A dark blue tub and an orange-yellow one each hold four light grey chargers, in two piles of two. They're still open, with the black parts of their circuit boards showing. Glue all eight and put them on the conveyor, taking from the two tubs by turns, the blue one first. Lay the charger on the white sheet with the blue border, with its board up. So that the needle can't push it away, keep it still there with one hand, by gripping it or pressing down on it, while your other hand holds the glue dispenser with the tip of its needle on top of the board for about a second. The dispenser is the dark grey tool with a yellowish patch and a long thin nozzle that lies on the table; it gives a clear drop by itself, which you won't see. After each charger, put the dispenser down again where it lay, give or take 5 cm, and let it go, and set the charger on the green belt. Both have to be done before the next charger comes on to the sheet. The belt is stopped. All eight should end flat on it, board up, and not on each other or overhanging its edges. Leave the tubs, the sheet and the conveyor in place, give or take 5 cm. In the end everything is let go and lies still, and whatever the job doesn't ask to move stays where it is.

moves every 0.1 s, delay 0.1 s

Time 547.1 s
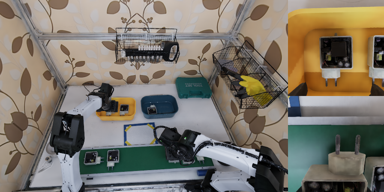C549 R539701328500598520600499503059 L444698399499589545600501502081

L499487512507498498500
L501489508505499499500
L501491504504500499500
L501492502
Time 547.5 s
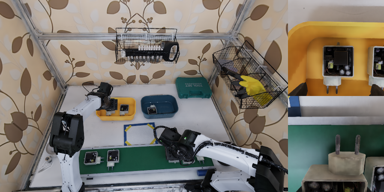C549 R539701328500598520600499503059 L444696402499587550600499504081

L501493501
L500494499
L500495499
L500496499
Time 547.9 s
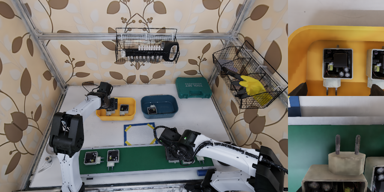C549 R539701328500598520600499503059 L444695402499586551600499504081

hold
L500501499
L500502499
L500502499
L500502499
L500502499
L500502499
L500502499
L501502499
L501502499
R497505500501500502490 L501511504496501500500
R494510501502500503490 L502520508493501500500
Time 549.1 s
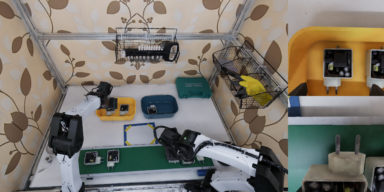C549 R539701328500598520600499503059 L444694402499586551600499504081

R497515499 L502531517493501500500
R500520496500500500490 L502542522494501500500
R503519494 L501550516493502500500
R503517495498500498490 L501549512494502500500
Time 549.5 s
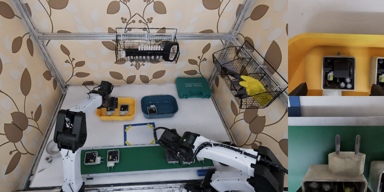C549 R538705327498598521600501503059 L443703407498589546600500504081

R503513496 L502536511497501500500
R502510497 L503526511
R502509497 L504515511
R503509496 L504509510
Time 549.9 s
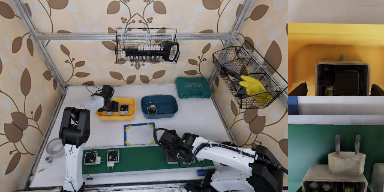C549 R538706327498598521600501503059 L442711407498590543600500504081

R504509496 L504509507
R504508496 L503510506
R503507496 L503510505
R501504498 L503510505
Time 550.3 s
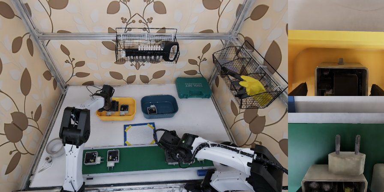C549 R539708327500598520600499503059 L443711408498590544600500504081

R500502498 L503509504
L502505503
L502501502
L502498501
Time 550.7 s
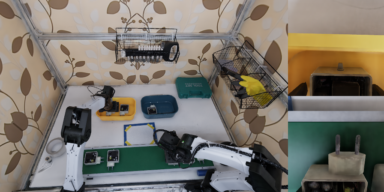C549 R539708327500598519600499503059 L443714409499590543600500504081

L501499501
hold
hold
R501502499 L501500500499500500485
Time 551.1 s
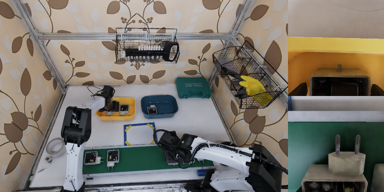C549 R539708327500598520600499503059 L443714409499590544600500504081

R501503499499500499490 L500500499499500500485
R501503499499500499515 L500501499499500500460
R501503499499500499515 L499503496498500500460
R501503499499500499514 L500504496498500500460
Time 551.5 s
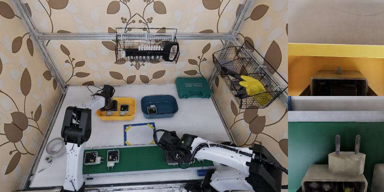C549 R539708326500598520600499503072 L443713410499590545600499504059

R501502499 L500503496498500500460
L500503496498500500460
L499503496
L499503496
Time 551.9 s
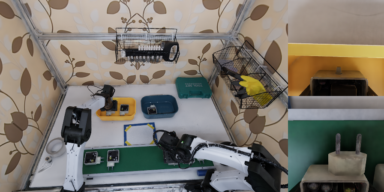C549 R539709326501598519600498503073 L443713410499590545600499504059

L500503496
R503490499 L500493494
R504480497499500498500 L499483492496500500490
R502457500500498499500 L499458494
R497435503501497501500 L499433497
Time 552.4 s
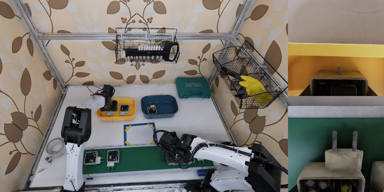C549 R540706326503598518600497503073 L443712407499592539600500503059

R499433517507483505506 L502415501504495500490
R507442525511471505506 L505408501508490500490
R524466535515463503511 L520428479507483500490
R530480543519460503508 L536444461506478501490
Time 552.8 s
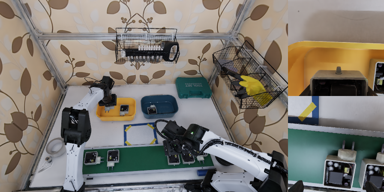C549 R539687334491596526598504519081 L445695408498593538600499509059

R530489545519462504511 L550460447506475501490
R526494543519464503507 L555471443506472501490
R515494535516470503507 L550477446507469502490
R507493528514476503500 L543478449508467502490
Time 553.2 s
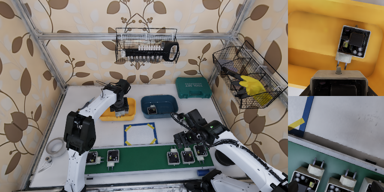C549 R551686347482592535591502542092 L468691388489594533597502525059

R499492518511482503500 L542477453511464501490
R495492511508488503500 L544476455513462499490
R495494507506492502500 L548490466514465497490
R496495505505495502500 L551509476514470495490
